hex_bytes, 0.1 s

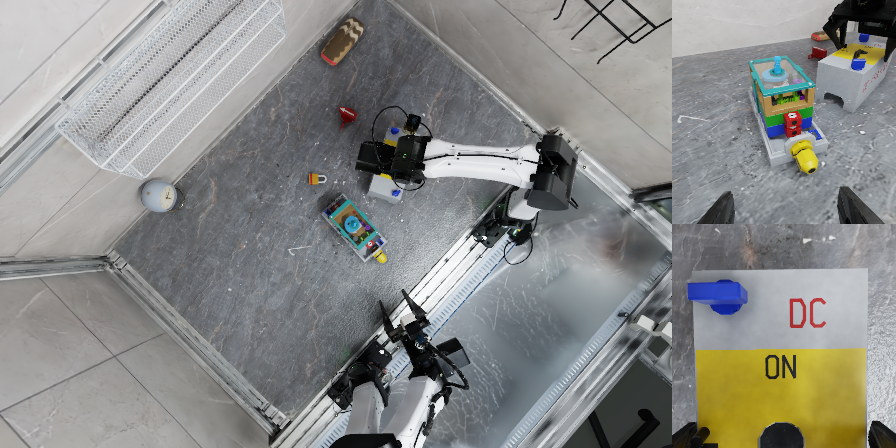R 160 839 235, 11 93 35, 95 0 -30, 95. L 143 813 -133, -43 20 88, 90 1 43, 60. Camera 928, 0 100 7, 100 0 0

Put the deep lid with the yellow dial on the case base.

801803820800800800000800800800800800800607
